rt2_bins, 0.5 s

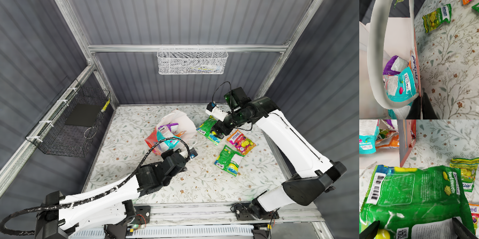R 313 -123 272, 28 35 -90, 74 -68 -4, 79. L 234 62 202, 81 -31 -50, -59 -50 -64, 2. Camera -51 62 797, 63 -1 -78, -3 -100 0

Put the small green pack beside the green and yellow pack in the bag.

0 97 161 135 123 136 135 49 112 111 99 156 103 125 255
